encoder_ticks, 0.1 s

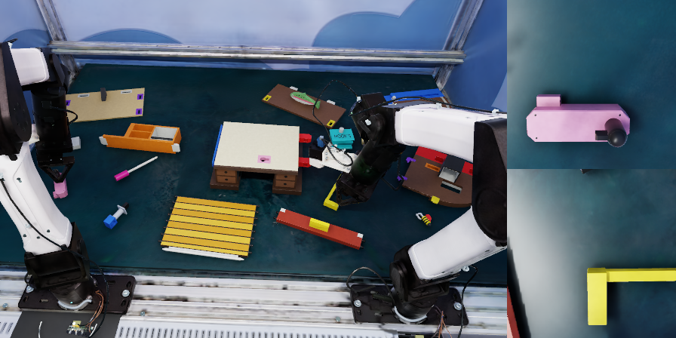R joints 15 76 43 -46 -12 -45, 215 -209 51, 10 24 -97, 88 -48 -3, 24. L joints 17 97 68 -62 -15 -101, 263 427 73, -11 24 -96, 89 45 1, 88. Camera -296 -34 686, 67 3 -74, 4 -100 0
2223,2910,2536,1522,1909,1539,24,2240,3153,2819,1348,1879,903,88

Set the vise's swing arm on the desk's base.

2223,2910,2536,1522,1909,1539,25,2255,3172,2775,1405,1878,917,88
